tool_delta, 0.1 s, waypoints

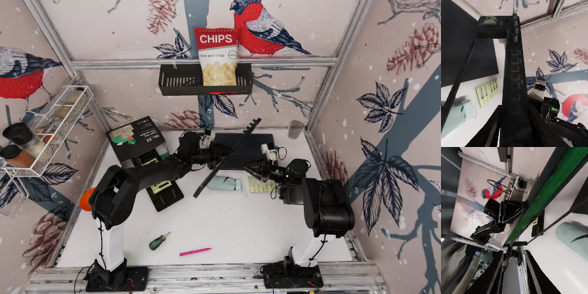R 98 665 466, -97 -2 25, 6 95 31, 31. L 35 679 543, 91 26 32, 32 -93 -16, 36. Camera 874, 0 76 65, 100 0 0

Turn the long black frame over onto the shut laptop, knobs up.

R451521513495489493499 L510509499495495522484
